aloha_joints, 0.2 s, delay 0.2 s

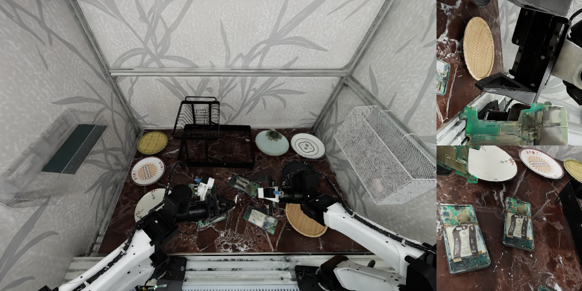R joints 27 74 37 2 -50 -50, 236 -39 174, 12 92 -37, 94 1 35, 94. L joints -36 45 25 0 36 -71, 170 57 213, 27 -92 -28, -4 -30 95, 60. Camera -42 80 795, 64 4 -77, 6 -100 0
[-0.627, 0.787, 0.444, 0.005, 0.626, -1.246, 0.63, 0.471, 1.299, 0.653, 0.043, -0.869, -0.879, 0.99]

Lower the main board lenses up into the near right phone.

[-0.789, 0.942, 0.531, 0.278, 0.722, -1.671, 0.56, 0.406, 1.140, 0.399, 0.623, -1.101, -1.024, 1.00]
